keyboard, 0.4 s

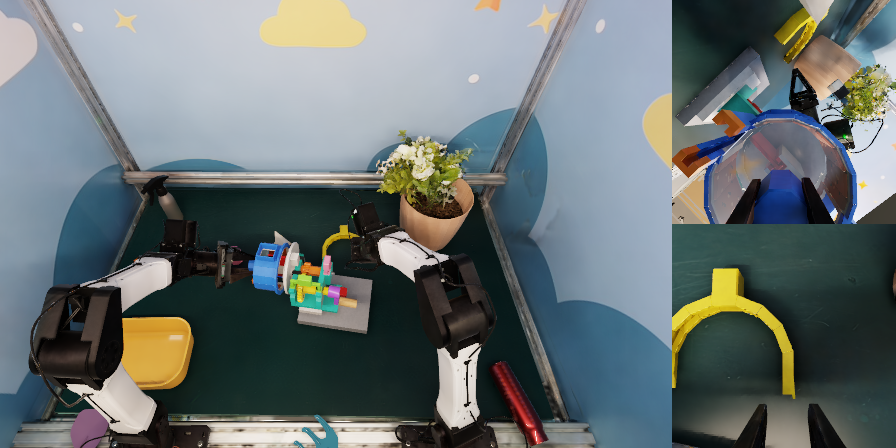R 94 839 581, -1 87 50, 100 0 3, 32. L -199 752 482, 92 34 20, 11 -70 71, 30. Camera 898, 0 77 63, 100 0 0

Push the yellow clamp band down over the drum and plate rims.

R> x1 L> d8 s1 x30
